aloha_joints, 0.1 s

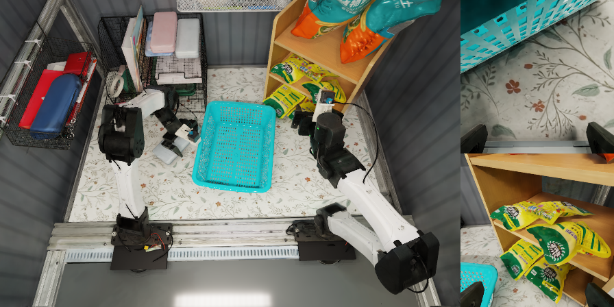R joints 19 47 35 -4 24 8, 318 -261 255, 96 -7 -27, -9 -100 -3, 90. L joints -11 123 89 -69 26 119, 326 163 34, -29 -40 -87, -80 60 -1, 90. Camera -186 -5 936, 46 1 -89, -2 -100 -2
[-0.199, 2.141, 1.547, -1.208, 0.447, 2.077, 1.00, 0.328, 0.822, 0.615, -0.063, 0.416, 0.139, 1.00]

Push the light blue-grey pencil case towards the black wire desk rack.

[-0.163, 2.081, 1.463, -1.113, 0.369, 1.975, 1.00, 0.328, 0.822, 0.615, -0.063, 0.416, 0.139, 1.00]
